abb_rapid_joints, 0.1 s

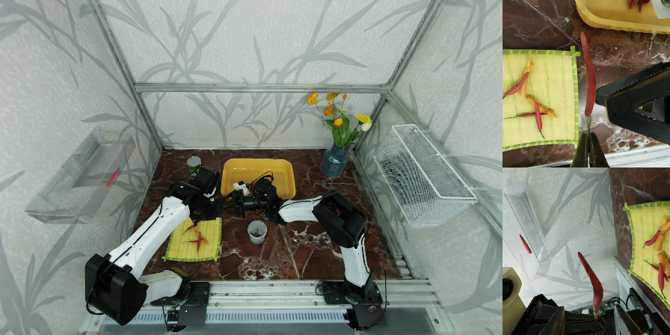R joints 48 119 66 44 -43 95, 271 169 169, -2 99 -12, -19 -12 -97, 43. L joints -23 71 63 -64 2 -26, 230 191 172, 25 -16 -95, 1 -99 17, 2. Camera -128 59 868, 64 -1 -76, 0 -100 0
T_ROB_R: MoveAbsJ [48.3,119.1,65.8,43.9,-42.6,95.1], vmax, fine, tool0;
T_ROB_R: g_MoveTo 43.0;
T_ROB_L: MoveAbsJ [-23.1,71.0,62.7,-63.6,1.7,-26.1], vmax, fine, tool0;
T_ROB_L: g_MoveTo 1.6;

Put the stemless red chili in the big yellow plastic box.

T_ROB_R: MoveAbsJ [50.4,124.1,71.9,41.9,-39.9,101.0], vmax, fine, tool0;
T_ROB_R: g_MoveTo 43.7;
T_ROB_L: g_MoveTo 0.0;
